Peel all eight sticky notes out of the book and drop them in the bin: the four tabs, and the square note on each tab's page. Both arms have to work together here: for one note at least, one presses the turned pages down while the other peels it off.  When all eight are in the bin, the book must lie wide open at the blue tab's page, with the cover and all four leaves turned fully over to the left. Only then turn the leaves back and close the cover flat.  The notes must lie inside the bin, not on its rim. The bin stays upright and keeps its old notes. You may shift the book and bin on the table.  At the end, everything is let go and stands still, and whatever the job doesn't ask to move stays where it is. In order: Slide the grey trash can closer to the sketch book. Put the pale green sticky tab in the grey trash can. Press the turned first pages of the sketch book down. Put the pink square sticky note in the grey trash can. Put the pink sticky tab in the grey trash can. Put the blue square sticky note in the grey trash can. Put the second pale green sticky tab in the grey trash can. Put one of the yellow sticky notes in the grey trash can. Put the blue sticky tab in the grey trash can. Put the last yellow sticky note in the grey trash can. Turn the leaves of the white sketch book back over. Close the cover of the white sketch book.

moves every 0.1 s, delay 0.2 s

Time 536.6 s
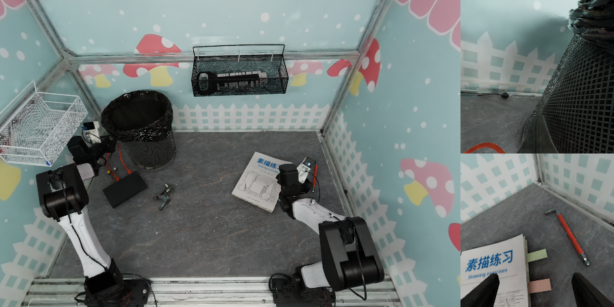C552 R568693377541550576579521443074 L376686430535514593588462472000

R506508496490522516495 L533503499
R507509494489522516493 L539499498
R507508494489522517500 L544490498
R506508494489522517494 L544481498504502501500
R505509494489522518500 L542476498505501502500
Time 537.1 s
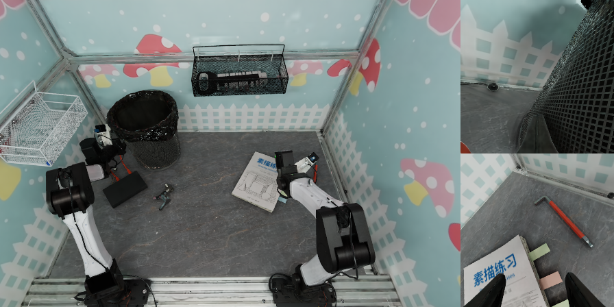C552 R568694380545565561558530425061 L386693430534518592588459476000

R504510493488521518494 L539475498506501502500
R503509492488521518500 L538476498506501501500
R502509492488520517493 L538477498506501501500
R501508491488520517495 L539477498506501501500
R501509491488520518494 L527477489506501501500
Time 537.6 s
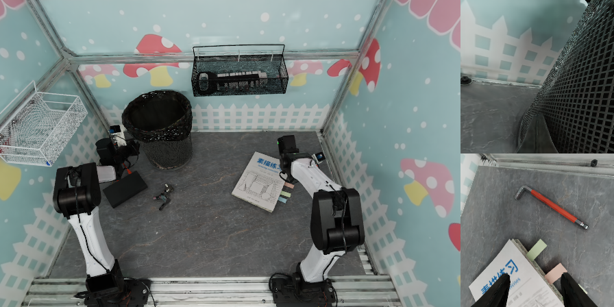C552 R569695382541580543530533410051 L400693429534519592588459476000

R501508491488520518500 L515477480506501500500
R501510494488519517495 L501476469506500500500
R501512496488518516500 L493475463506500500500
R500511496489514513500 L492474468507501501500
R501512495489513512500 L491474466507501501500
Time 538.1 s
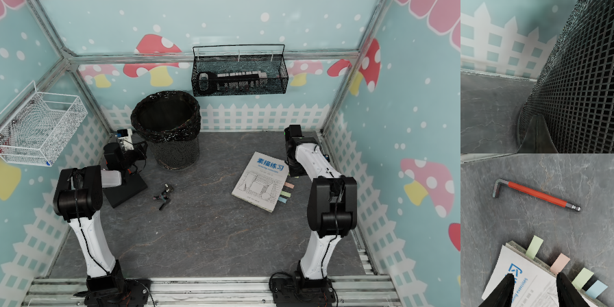C552 R570697384530592527501528404043 L408693422535520592588459476000

R501512496490512511500 L493475464507501501500
R502512499490513511500 L497478457506502501500
R501510497492510508500 L499478468507503502500
R501512497491510509500 L500478469508502503500
R501513496491511510500 L502481465508501504500
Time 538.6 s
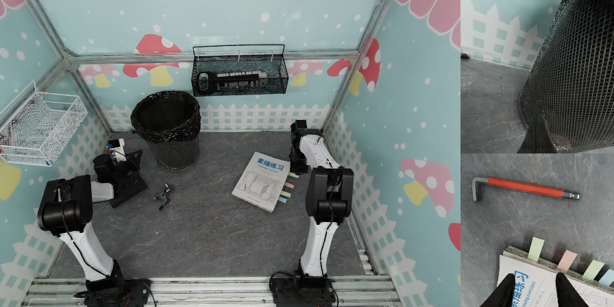C552 R571700388519597517482520404042 L405691406534520592588458477000

R502514500491512511500 L503483459507500504500
R503519500489514513495 L506481462510494509500
R502522500488516515495 L508480466512488514500
R499517497490512512500 L509483470513484516500
R497511491491508508500 L508483476512483516500
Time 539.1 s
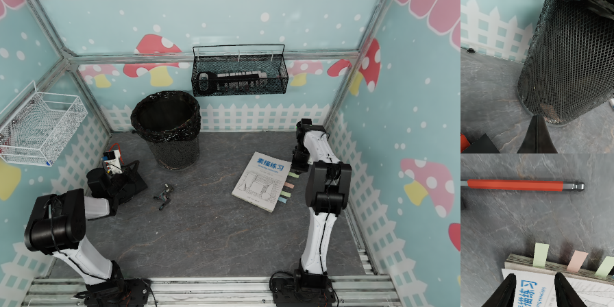C552 R573705391507599510467511406038 L406690391530519593590461479000

R495503487492504504500 L502483482512483515500
R495500490494502502500 L495482490511486511500
R497501491495501501500 L494483491510487509500
R497502491495501501500 L495484492509489508500
R498502493495501500500 L499485490508491508500
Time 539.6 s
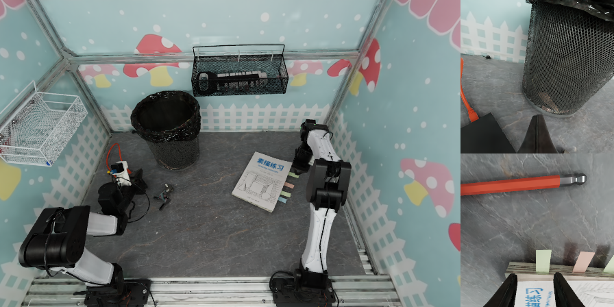C552 R574708392500600505458504409037 L412690382514515598597476489000

R499502495497500500500 L499485491508492507500
R499502498 L498485491507492506500
R499501498 L499486491507492506500
L500487491507492506500
L499487493506494505500
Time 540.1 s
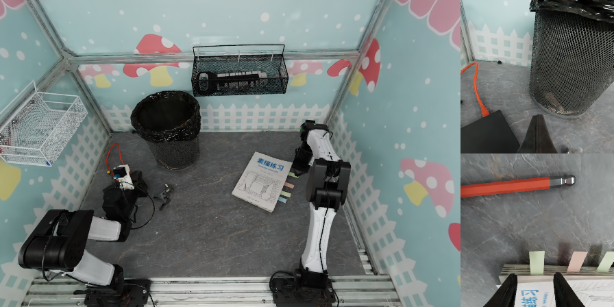C552 R573708390499600501457501410037 L412689378505512599599484497000

L497488495506495504500
L496488497505496503500
L498489498504498502500
L500491499504499501500
L500491499504499501500
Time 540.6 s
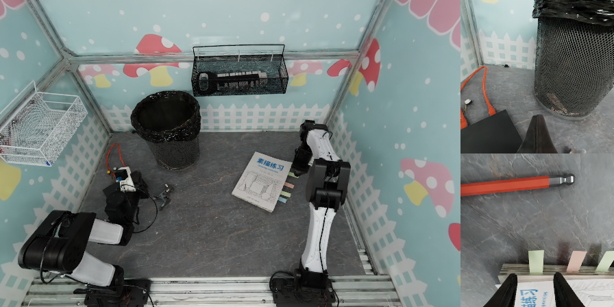C552 R573709390499600501458501409037 L412688377499510600599488502000

L500491499503500501500
L501494498
L501496499
hold
hold
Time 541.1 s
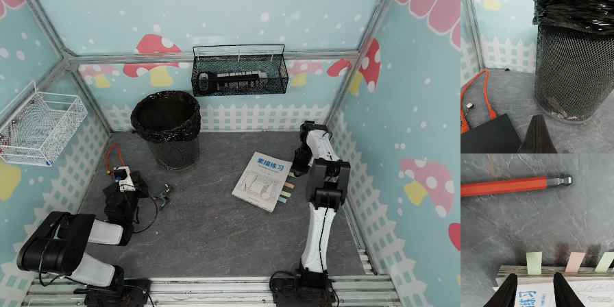C552 R573709389499600500458500409037 L412686377498507600599488503000

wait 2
R499507501
R497513502
R497516503500499500500
R497512504
R499513504
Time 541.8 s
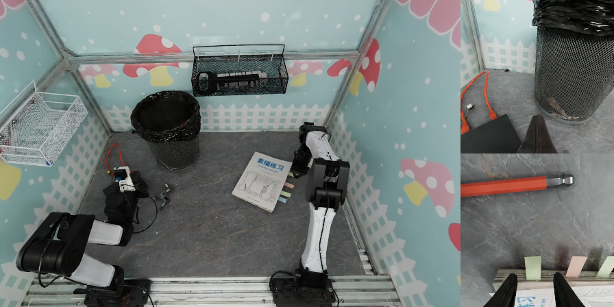C552 R573711389499600500458500409037 L412686376498506600599489502000

R499515502
R500516501
R500513501
R500514501
R499515500
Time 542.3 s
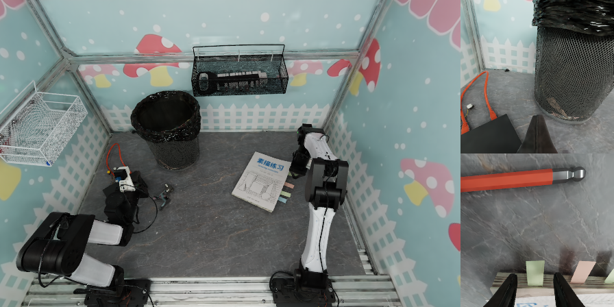C552 R572714390499600502459502409037 L412686376498506600599489502000

R499517500
R499515499
R500512500
R500509500
R500508500
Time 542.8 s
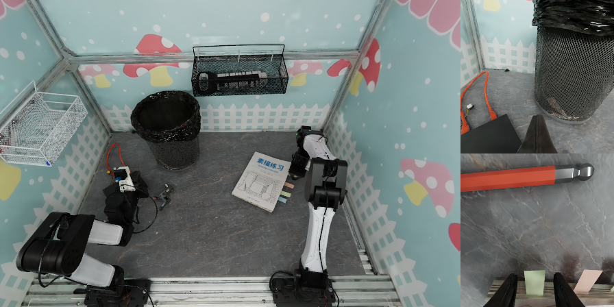C552 R572717390499600502459502409037 L412686376498506600599489502000

R500508499
R500508499498500500491
R500507499498500500491
R500504499499500500495
hold
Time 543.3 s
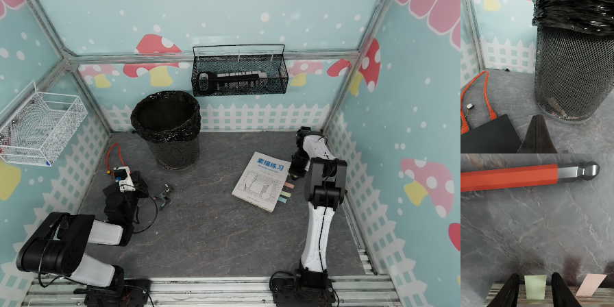C552 R572718390499600501459501409031 L412686376498507600599489502000

R500498501
R500498501
R500498501500500500492
R500498501500500500492
R500498501
hold
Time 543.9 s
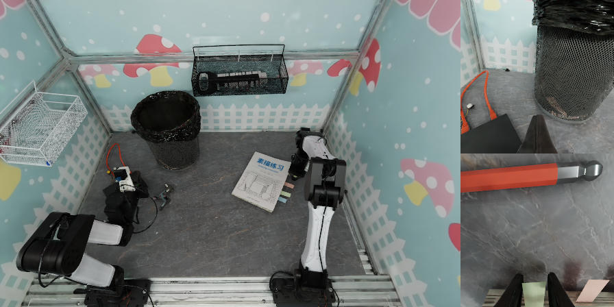C552 R572719390499600500459500409025 L412686376498507600599489502000

hold
hold
R500499501500500500492
R500499500500500500492
R500500499500500500495
hold
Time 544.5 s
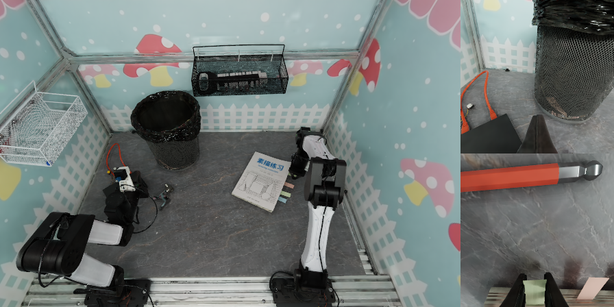C552 R572719390499600501459500409018 L412686376498507600599489502000

hold
R500501500500500500506
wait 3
R499496500
R499492500
R499488500
R499484500
R498480501
R497478501
R494470504504500499500
R490463505507500498500
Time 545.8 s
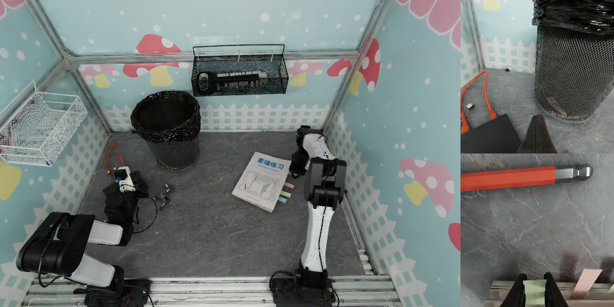C552 R572716390500600500459500409018 L412686376498507600599489502000

R482454511513499495500
R476443516520498493500
R474440522526495491500
R473445524528493491500
R472454528528491493500
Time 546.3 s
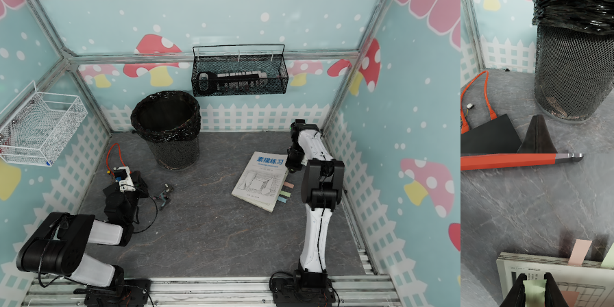C552 R566706393506600508462510408018 L412686376498507600599489502000

R471461530527490493500
R469465533527489494500
R465465535528488495500
R472470529523490497500
R471472529522490498500
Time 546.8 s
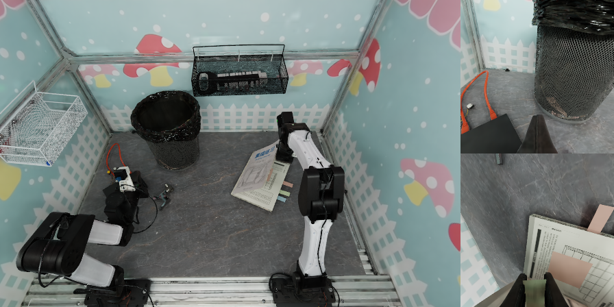C552 R557694399515593533474536410018 L412686376498507600599489502000

R472471531523490497500
R477471528522492497500
R472469530524491498500
R469467532526490498500
R474467529524491498500
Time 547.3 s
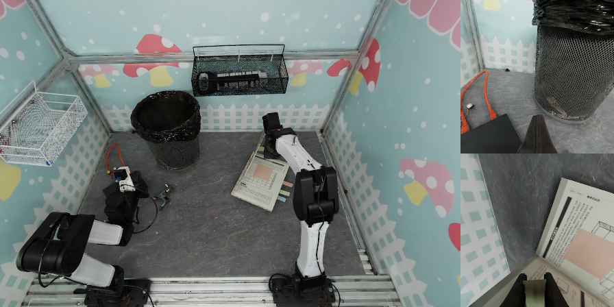C552 R543691408512584553489554417018 L412686376498507600599489502000

R471462528526491497500
R470458527528490496500
R471452521529489492500
R472444515530488490500
R475435512531488488500
